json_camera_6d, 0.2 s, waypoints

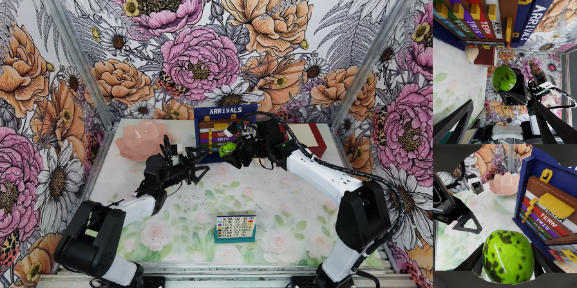R 47 27 855, -75 7 66, 47 -65 60, 72. L -36 56 823, 85 -37 39, 5 -67 -74, 92. Camera 887, 2 -65 -76
{"right": {"position": [0.047, 0.027, 0.855], "rotation": [-0.468, -0.760, -0.451, 0.470, -0.646, 0.602], "gripper": 0.072}, "left": {"position": [-0.036, 0.056, 0.823], "rotation": [-0.532, -0.641, 0.553, 0.046, -0.674, -0.737], "gripper": 0.092}}

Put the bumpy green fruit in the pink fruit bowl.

{"right": {"position": [0.051, 0.016, 0.843], "rotation": [-0.437, -0.750, -0.497, 0.490, -0.661, 0.568], "gripper": 0.069}, "left": {"position": [-0.033, 0.049, 0.812], "rotation": [-0.515, -0.660, 0.547, 0.021, -0.648, -0.762], "gripper": 0.092}}
